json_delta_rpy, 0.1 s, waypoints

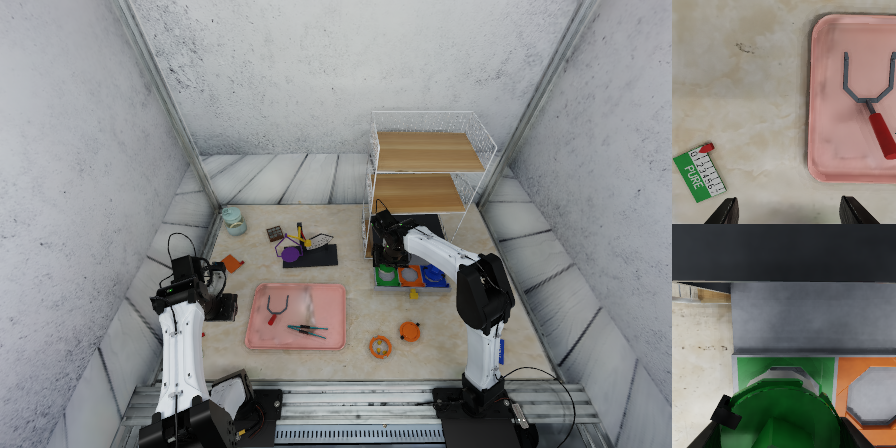R 394 -117 85, 26 -1 -97, -4 -100 0, 64. L 197 366 157, 32 0 -95, 1 -100 0, 57. Camera -135 56 890, 66 0 -75, -1 -100 0

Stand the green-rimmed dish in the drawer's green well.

{"right": {"position": {"x": -7.1, "y": -1.9, "z": -17.1}, "rotation": {"roll": -0.8, "pitch": 3.0, "yaw": 0.0}, "grip": 0.58}, "left": {"rotation": {"roll": -0.2, "pitch": -0.1, "yaw": -0.4}, "grip": 0.60}}
